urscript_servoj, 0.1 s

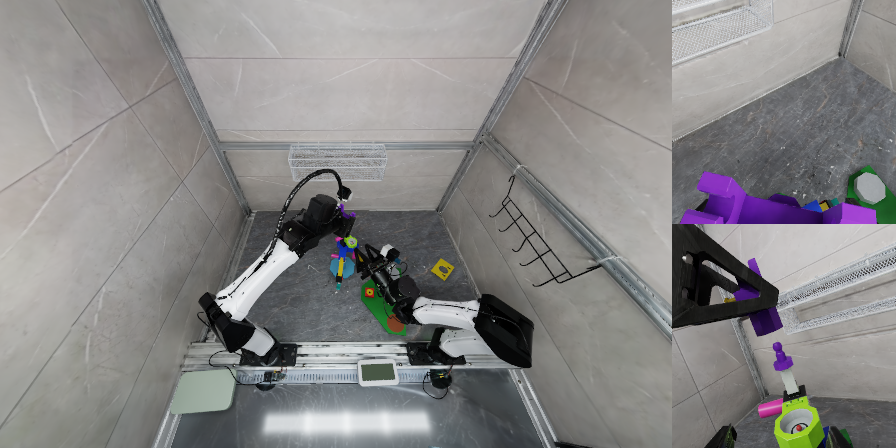R joints 54 77 25 69 22 14, 273 -33 304, 82 50 27, 57 -75 -33, 53. L joints -40 87 97 -38 -5 0, 356 28 387, 73 -50 -47, -58 -82 -3, 69. Camera -122 65 910, 65 -1 -76, -1 -100 0
servoj([0.9461, 1.3443, 0.4394, 1.1996, 0.3813, 0.2376]) # right
rq_move(112) # right
servoj([-0.6970, 1.5102, 1.6912, -0.6718, -0.0938, 0.0024]) # left
rq_move(70) # left

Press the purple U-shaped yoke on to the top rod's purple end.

rq_move(110) # right
servoj([-0.6975, 1.5265, 1.6899, -0.6803, -0.0887, 0.0063]) # left
rq_move(181) # left
